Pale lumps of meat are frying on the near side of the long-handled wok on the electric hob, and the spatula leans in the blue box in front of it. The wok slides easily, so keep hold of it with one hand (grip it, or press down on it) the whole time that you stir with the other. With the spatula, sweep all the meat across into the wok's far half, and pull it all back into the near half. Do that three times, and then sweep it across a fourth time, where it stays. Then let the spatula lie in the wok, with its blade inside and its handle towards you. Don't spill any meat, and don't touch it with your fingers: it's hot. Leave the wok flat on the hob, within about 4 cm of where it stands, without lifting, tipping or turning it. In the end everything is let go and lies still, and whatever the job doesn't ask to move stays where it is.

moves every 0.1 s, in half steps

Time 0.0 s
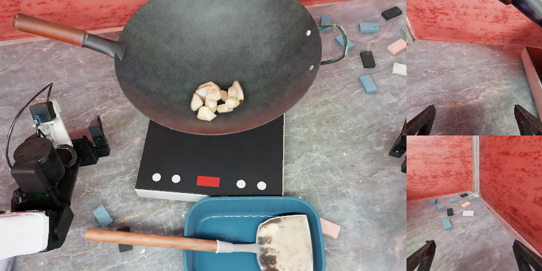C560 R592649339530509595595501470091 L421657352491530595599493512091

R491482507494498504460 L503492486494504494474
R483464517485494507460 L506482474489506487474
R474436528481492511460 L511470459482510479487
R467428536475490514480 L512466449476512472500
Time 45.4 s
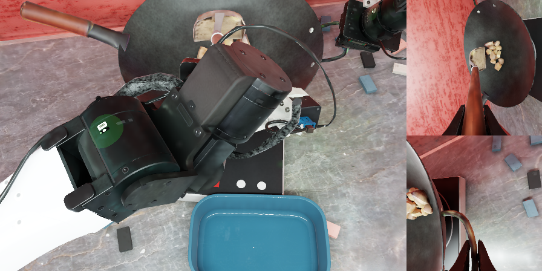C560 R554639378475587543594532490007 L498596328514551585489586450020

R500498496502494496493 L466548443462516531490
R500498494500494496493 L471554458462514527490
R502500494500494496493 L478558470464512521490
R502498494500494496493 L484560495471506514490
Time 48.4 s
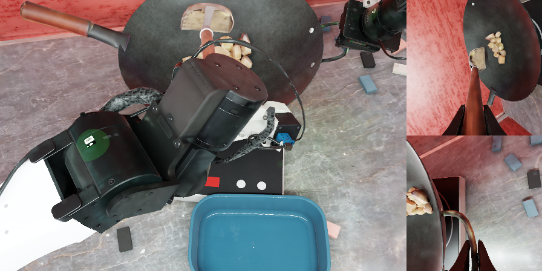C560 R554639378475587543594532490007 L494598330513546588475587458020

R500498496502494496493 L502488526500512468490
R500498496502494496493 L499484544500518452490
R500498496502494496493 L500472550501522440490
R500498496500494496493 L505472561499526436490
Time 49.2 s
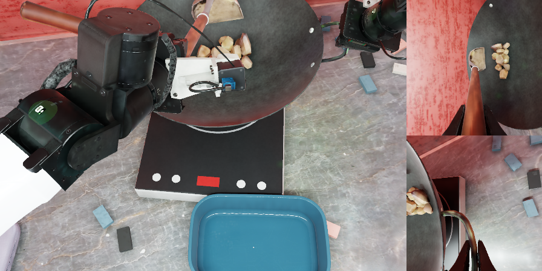C560 R554639378475587543594532490007 L485602347531545584504588452020

R500498496502494496493 L514510551491520463490
R500498496500494496493 L508538533485512485490
R502498494500494496493 L512556503482508503490
R502498496500494496493 L517560465481506507490
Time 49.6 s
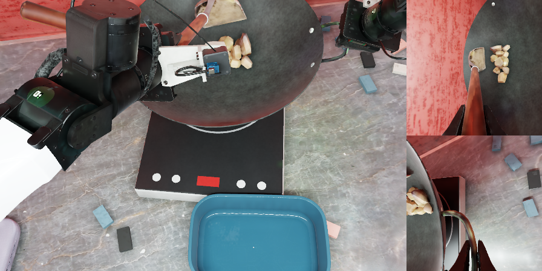C560 R554639378475587543594532490008 L482606353536546581510585448020

R500498498502494496493 L512580443477502510490
R500498498502494496493 L507582440475500510490
R500498498502494496493 L499586430471498512490
R500498496500494496493 L492588423467496514490
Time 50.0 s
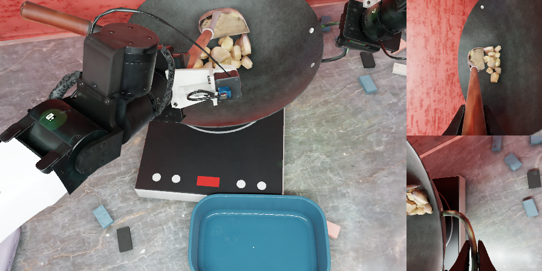C560 R554639378475587543594532490008 L485610346535547581508585447020

R502498496500494498493 L489600407463496517490
R502498498502494498493 L488598415462498519490
L489594403460500521490
L490594389458502525490
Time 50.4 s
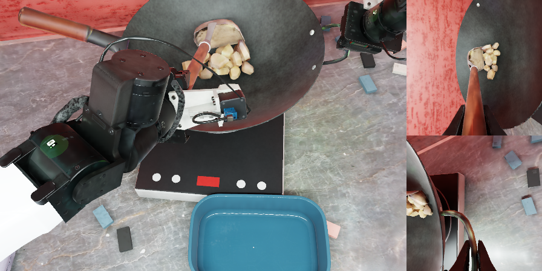C560 R554639377475588541595530493008 L485612338530548582508585448020

R500500504 L490594371454502529490
R499498508 L484594389454504527490
R499498512504506502493 L488584389456504529490
R499498516504508504493 L495578383456506531490
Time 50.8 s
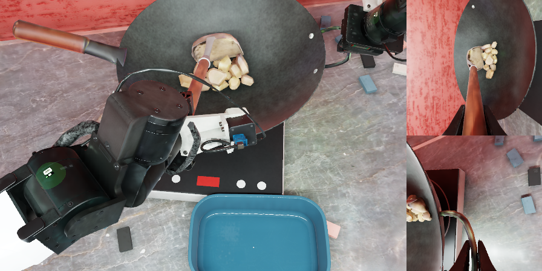C560 R554639375475588540596529496008 L486611328526549583509584447020

R501498516504508504493 L499574384455510533490
R499498516504508504493 L506564390458514529490
R499498516504508504493 L514560401460518523490
R499498516504508504493 L509544440472510520490
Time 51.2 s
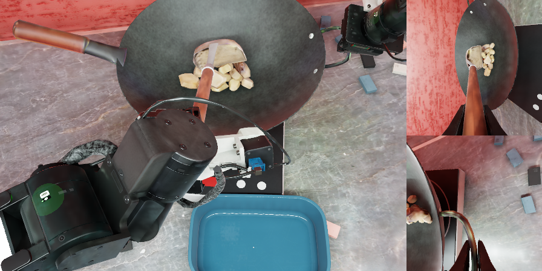C560 R554639375475588540595529495007 L489607319524550583506585448020

R499498514504506502493 L503528482485500513490
R499498514504506502493 L515500489499490518490
R499498514504506502493 L525470482510484527490
R499498514504506502493 L538458497517484537490
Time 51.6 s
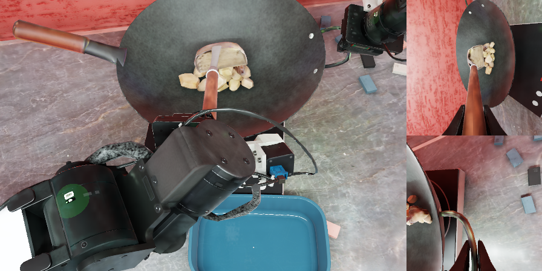C560 R554639375475588540595529495007 L494604316518550585500586450020

R499498514504506502493 L538452525523482540490
R499498514504506502493 L516464533522484530490
R499498514504506502493 L504480554518482533490
R499498512504506502493 L505490567513486535490
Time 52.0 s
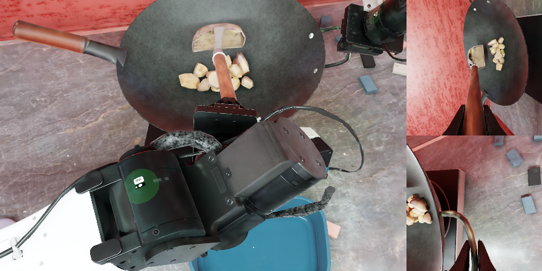C560 R554639376475588540595530495007 L500601321506544589488589457020

R501498512504506502493 L514490581513486535490
R499498512504506502493 L512506585507488535490
R501500510 L508514585502488530490
R502500506 L507514587498490526490
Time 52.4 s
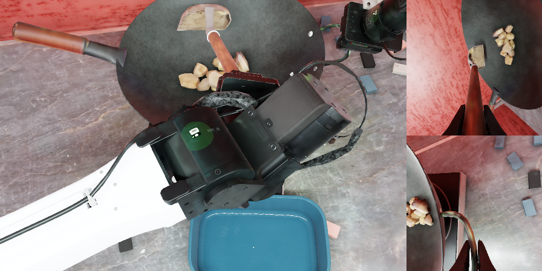C560 R554638377475587542595530495007 L503604334493543590476587457020

R502502504 L503508566499492518490
R502504500 L503516562495492512490
R502504500 L507526563492490505490
R504504498 L510520551494492502490
